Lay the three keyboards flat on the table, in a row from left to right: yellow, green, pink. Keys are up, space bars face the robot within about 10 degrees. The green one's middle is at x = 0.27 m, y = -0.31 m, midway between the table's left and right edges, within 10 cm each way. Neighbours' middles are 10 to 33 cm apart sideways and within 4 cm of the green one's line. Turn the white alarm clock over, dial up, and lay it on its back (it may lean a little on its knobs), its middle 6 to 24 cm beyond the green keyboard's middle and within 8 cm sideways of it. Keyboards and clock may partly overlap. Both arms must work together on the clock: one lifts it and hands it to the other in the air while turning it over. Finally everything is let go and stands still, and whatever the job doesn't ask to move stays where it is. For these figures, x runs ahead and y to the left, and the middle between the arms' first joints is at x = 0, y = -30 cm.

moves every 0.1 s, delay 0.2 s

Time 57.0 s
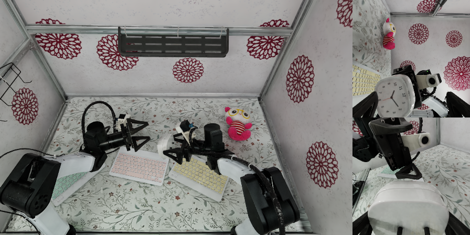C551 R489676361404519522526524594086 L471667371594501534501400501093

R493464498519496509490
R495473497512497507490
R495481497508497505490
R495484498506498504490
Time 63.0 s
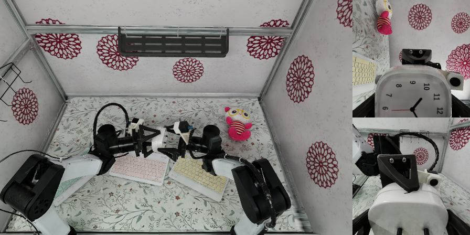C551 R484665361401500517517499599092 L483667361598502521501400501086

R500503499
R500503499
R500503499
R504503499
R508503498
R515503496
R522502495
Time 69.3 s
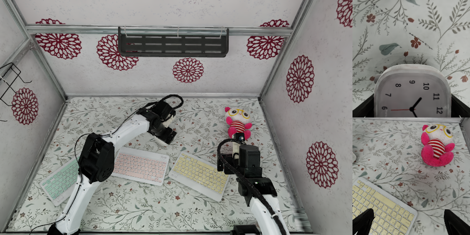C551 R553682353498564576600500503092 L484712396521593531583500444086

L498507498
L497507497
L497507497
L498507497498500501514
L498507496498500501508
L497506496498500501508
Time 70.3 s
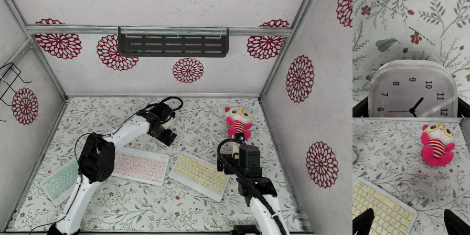C551 R553682353498565576600500503092 L484715395520593530583500444093

L501497501
L501494500
L500491499
L498483497
L496475494
L495466492
L494456491
R498502503497501502500 L494454493503501499500
R496504506495501503500 L493458495504502499500
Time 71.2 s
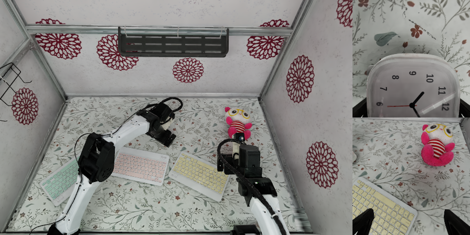C551 R553682353498565576600500503092 L482714393518594527583500444093

R483515521481506510500 L477461494503510504500
R471521535470511516500 L460461491502517509500
R455529549458521517500 L433461482500528515490
R446537550450529516500 L413462476499536519490
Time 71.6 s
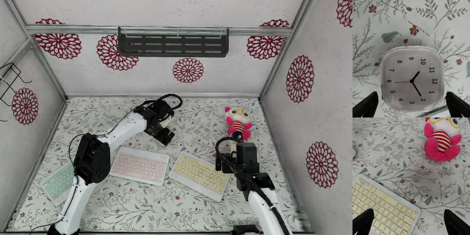C551 R550685356496573568600504501092 L480707392518595527579503439093

R445541539450534509500 L405470466497544520493
R450542526452536502500 L408478460495549519500
R469544503462529498500 L416491452492553517500
R484544488472522496500 L422499448490556515500
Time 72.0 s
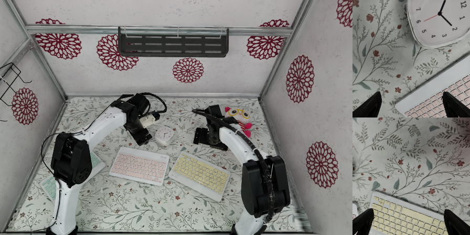C551 R531698378494596529596513477092 L454700385509598519556511418083

R500535478481514496500 L433511448490553511500
R504526484488509497500 L442518450490550507500
R504516492494506499500 L461523464494539504500
R504512494495504499500 L477526479497529501500
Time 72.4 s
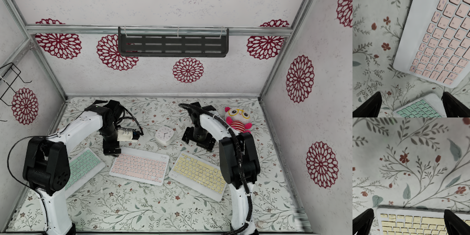C551 R524710379499600505591503458092 L429703370501600504510504401083

R504511494495503499500 L491520494502518499500
R503509495495502499500 L497515501504510499500
R503509495495502499500 L498507503503504499500
R503509495495502499500 L498502502
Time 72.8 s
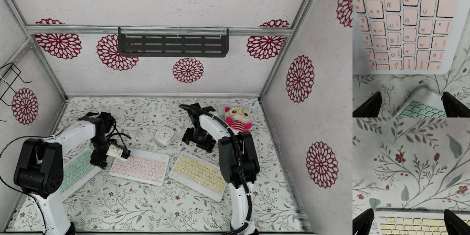C551 R524711379500600504589502455092 L421712362499600497483497402083

R503507495496502499500 L498500499
R502503496 L497500497
R501500498 L497500495
L497500495
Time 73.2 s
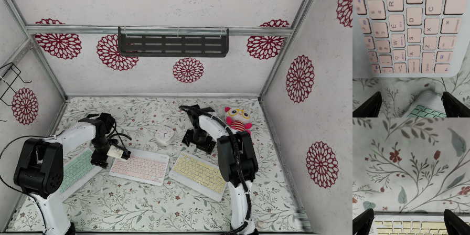C551 R524714378501600501589500454092 L421714364500600501479501402083

L498500496
L499498497
L500498498
L500498498
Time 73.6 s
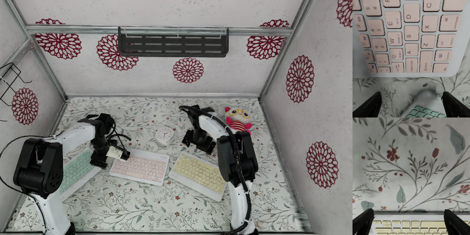C551 R524714377501600500589499454092 L421715364499600500479500402083

L500498498
L500498498
L500498499
L500497499
L501497500
L501497500
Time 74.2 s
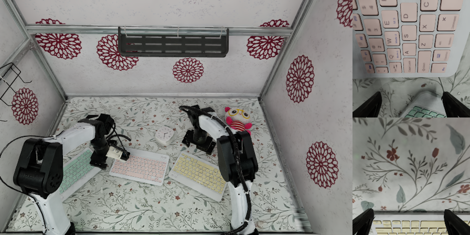C551 R524714377501600500589499454092 L420715363499600499479499402083

L501498501
hold
hold
hold
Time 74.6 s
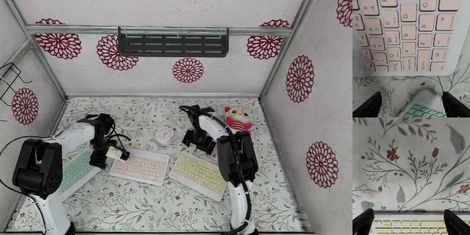C551 R524714377501600500589499454092 L420714363499600499480499402083

R500501501
R500503501
R500509501
R501514500
R501520499
R502525497
R502526496
R501524495
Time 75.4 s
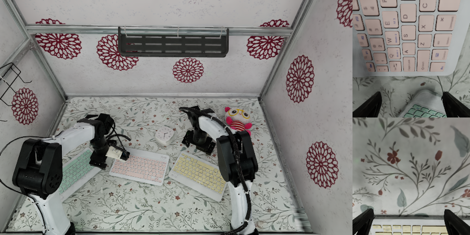C551 R524716378500600501589500454092 L420714363499600499480499402083

R498518492
R496517485499499500500
R491516477498497499500
R486515469497495499500
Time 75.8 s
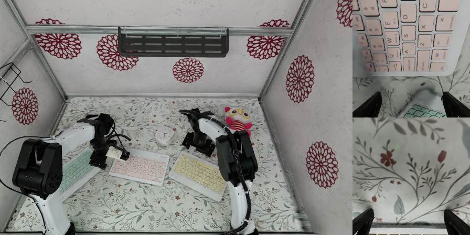C551 R524719377500600502589501453092 L420714363500600499480499402083

R480514459495492499500
R475512451493490500500
R474514449492489501500
R476515449492489501500
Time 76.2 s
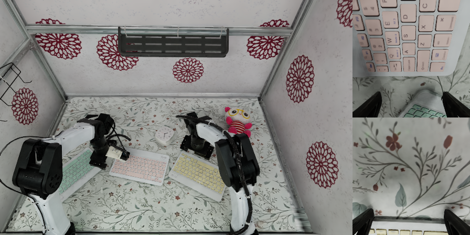C551 R522719375503600507590501457092 L420714363500600499480499402083

R479513449492489501500
R480511448491488501500
R482513447490488501500
R484515446491487501500
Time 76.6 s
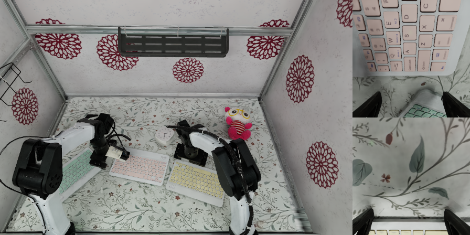C551 R514719364503600509595500469092 L420714363500600500480499402083

R486514445491488500500
R487513444490487500500
R487513437490486500500
R488512437489486500500
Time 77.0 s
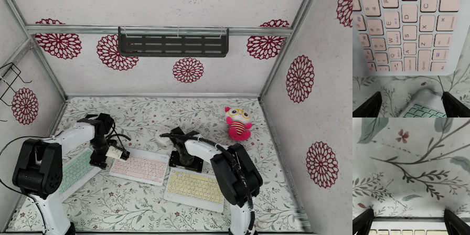C551 R510719357502600509598500478092 L420714363500600500480500402083

R494512444490488499500
R497511447490489499500
R499509455490492499500
R501503462491493498500
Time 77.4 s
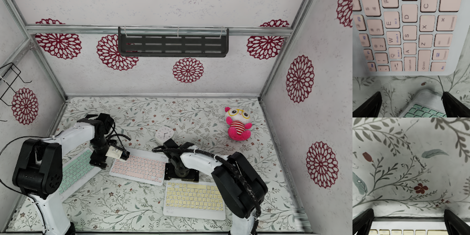C551 R505719345501600510600500492092 L420714363500600500480500402083

R503495473491496498500
R505487481491497498500
R505482489493498499500
R503478497496499500500
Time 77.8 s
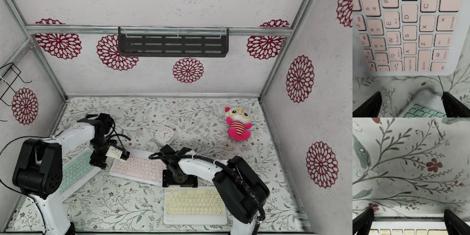C551 R503719337500600506600500499092 L420714363500600500480500402083

R502482500
R502486501
R502490500
R501493500
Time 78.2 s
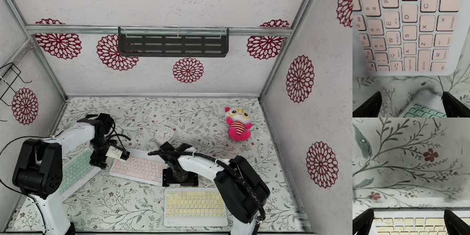C551 R503715336501600500600499499092 L420714363500600500480500402083

R500495500
R499497500
R500500500500500500500
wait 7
R500497500 L500499500
R500494500 L500497500
R500484500 L500491499
R500474500 L501485499
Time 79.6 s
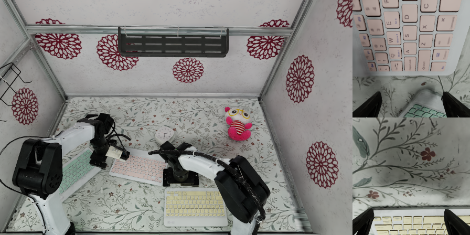C551 R504715336502600499600498499092 L421714363500600500480500402083

R501467499501493501489 L502484498
R504464497501486501489 L504484497
R509470493502468502494 L504493495
R513477492503453502500 L505500495
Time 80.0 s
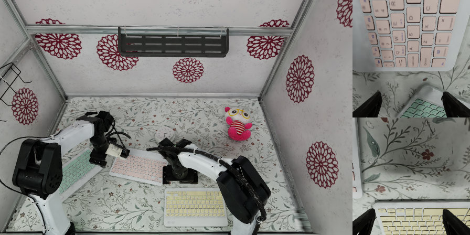C551 R503709336502600500600498501085 L421711364500600500479500402083

R515486490505439502500 L505506496
R517494488506431501500 L504511496
R516498489507427500500 L502512496
R513498493509425500500 L501511496
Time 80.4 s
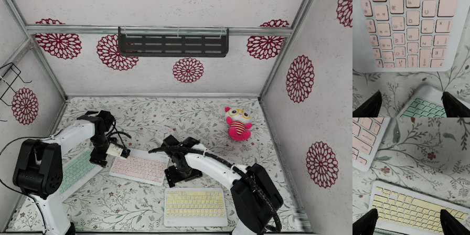C551 R505703335498600503594500534082 L421711364500600499479499402083

R510498495510428500500 L502508497
R508498496510433500500 L502507496
R505498498509449500500 L501507495
R503499500507464500500 L501507495
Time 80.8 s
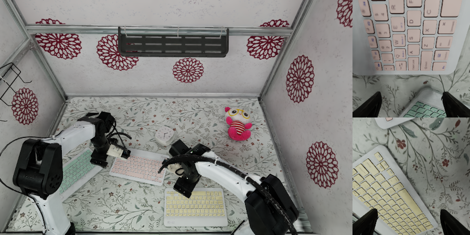C551 R511703331496600507552497585082 L422712364500600500479500402083

R501499500505478500500 L501507495
R501499500503487500500 L501505496
R501499500502493500500 L501503497
R501499499502496501500
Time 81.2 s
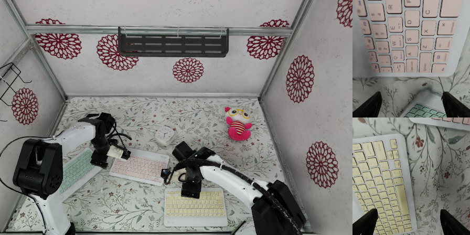C551 R512702331493599510512491599082 L422713363500600500480500402083

R501499500502497501500
hold
hold
hold
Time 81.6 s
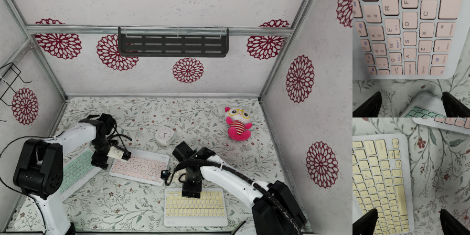C551 R512702331493599511508490599082 L422714363500600500480500402083

hold
hold
hold
L500501500
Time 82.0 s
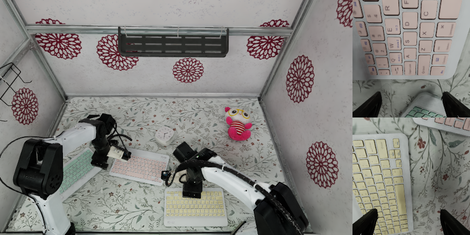C551 R512702331492599512507489599082 L422714363500600500480500402083

L500504500
L500509500
L500513501
L500517501
L500520502
L501521502
L502520503
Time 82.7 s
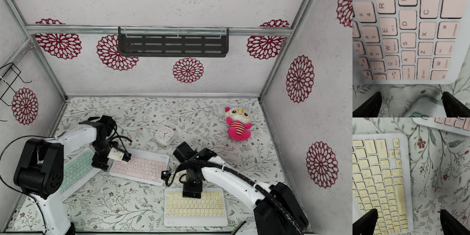C551 R513702331492599512507489599082 L422716362500600500480500402083

L505517501
L508516499
L516515495499499500500
L525512492499498499500
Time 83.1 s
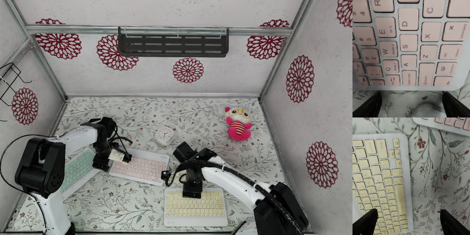C551 R513702331492599512507489599082 L422719363500600500480500402083

L536511488498495498500
L545508485498493497500
L552508483498492497500
L548506483498491496500
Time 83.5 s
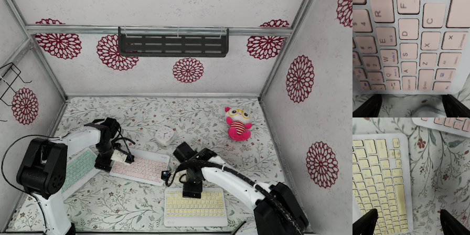C551 R513702331492599512507489599082 L426719362497600502480501402083

L538508487498489497500
L535506489498488497500
L536507491498489498500
L538506492498489498500
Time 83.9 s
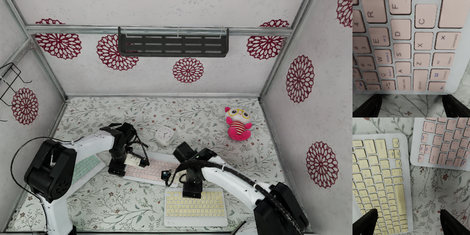C551 R513702331492599512507489599082 L439719357498600502484501401083

L539506494499489498500
L539508495499489498500
L539507495499490497500
L539508496499490497500
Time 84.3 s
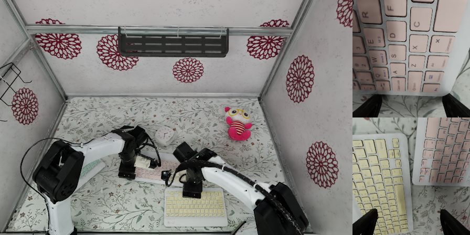C551 R513702331492599512507489599082 L450719353497600501493501400083

L540507497499490498500
L541506497499490498500
L539508498499491498500
L535507498499491498500
